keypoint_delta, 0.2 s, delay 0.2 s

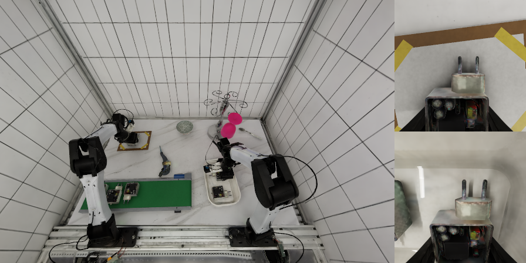R 137 776 340, -10 99 -3, -10 2 99, 59. L -437 777 576, 4 94 33, 100 -1 -8, 59. Camera 800, 0 76 65, 100 0 0

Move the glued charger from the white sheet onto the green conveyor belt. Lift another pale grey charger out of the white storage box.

R500468496499499513502499485 L509435484486499505512499502
